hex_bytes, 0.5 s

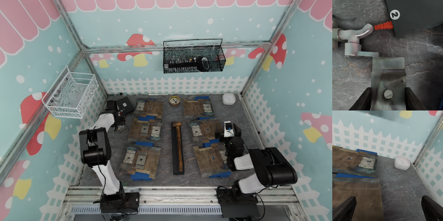R 345 779 462, 7 13 99, 97 -25 -4, 93. L -339 839 544, -11 90 42, 97 0 25, 48. Camera 906, -2 80 61, 100 2 0

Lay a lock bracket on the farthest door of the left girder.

80080080080080080001A972B2F84C73C8089738CD
